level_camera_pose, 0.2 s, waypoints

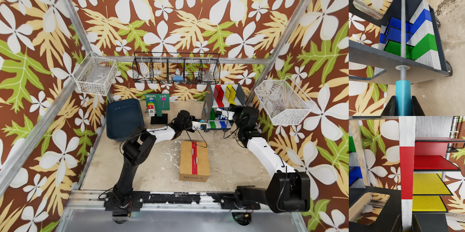R 335 597 563, -2 21 98, 0 -98 21, 8. L 168 745 563, 77 38 51, 2 78 -62, 17. Camera 880, 1 77 63, 100 -1 0
R584649391498521598500402521008 L542686391577538551502578438017

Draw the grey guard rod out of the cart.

R584649391499520598500402520000 L535686390577540550501577436000
